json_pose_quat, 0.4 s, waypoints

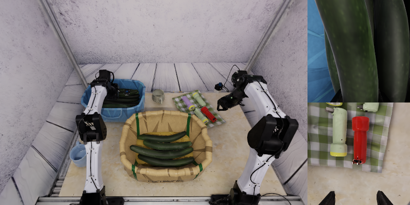R 437 -345 175, 23 11 -97, 42 -91 -1, 48. L 622 297 121, 56 -17 -81, -81 8 -57, 35. Camera -70 61 803, 66 -1 -75, -3 -100 -1
{"right": {"position": [0.437, -0.345, 0.175], "rotation": [0.031, -0.968, -0.215, -0.123], "gripper": 0.048}, "left": {"position": [0.622, 0.297, 0.121], "rotation": [0.162, -0.625, 0.718, -0.259], "gripper": 0.035}}

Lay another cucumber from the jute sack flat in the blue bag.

{"right": {"position": [0.438, -0.345, 0.175]}, "left": {"position": [0.623, 0.299, 0.120], "rotation": [0.167, -0.625, 0.717, -0.259], "gripper": 0.028}}
